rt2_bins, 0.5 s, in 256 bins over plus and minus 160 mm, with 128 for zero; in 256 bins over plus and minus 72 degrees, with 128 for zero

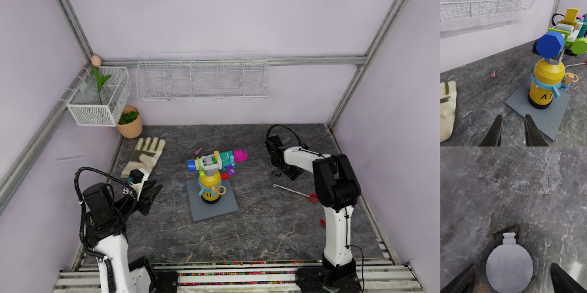R 447 -280 37, 32 -56 -77, -86 -52 2, 82. L 256 272 229, 76 -58 -29, -61 -79 -1, 23. Camera -110 67 878, 63 -2 -77, -2 -100 0

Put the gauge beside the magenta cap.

0 130 125 122 128 128 128 27 128 128 128 128 128 128 193
